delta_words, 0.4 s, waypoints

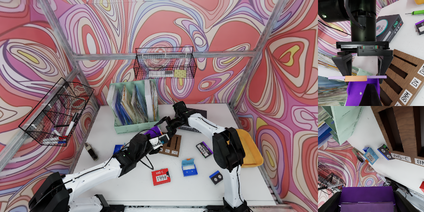R -22 693 476, -84 54 -6, 45 65 -62, 70. L -23 646 401, 56 37 74, 42 64 -64, 0. Camera 843, -2 71 70, 100 3 0

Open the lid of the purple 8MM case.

R close 41 L right 33 up 26 away 21 tipaway 3 cw 1 tipright 2
